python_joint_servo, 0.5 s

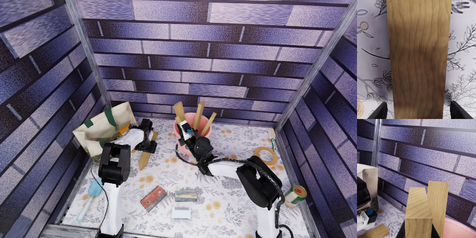R joints 39 114 66 58 9 -14, 463 35 254, 86 48 17, 44 -87 22, 18. L joints -10 128 99 -48 -2 2, 476 231 19, 24 1 -97, -20 -98 -6, 72. Camera -115 51 885, 70 -1 -71, -1 -100 1
right.servo_j([0.684, 1.998, 1.159, 1.008, 0.155, -0.246])
right.gripper.move(0.018)
left.servo_j([-0.178, 2.237, 1.724, -0.832, -0.035, 0.037])
left.gripper.move(0.072)

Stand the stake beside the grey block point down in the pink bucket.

right.servo_j([0.684, 1.998, 1.156, 1.004, 0.152, -0.246])
right.gripper.move(0.031)
left.servo_j([-0.178, 2.237, 1.724, -0.827, -0.035, 0.036])
left.gripper.move(0.031)
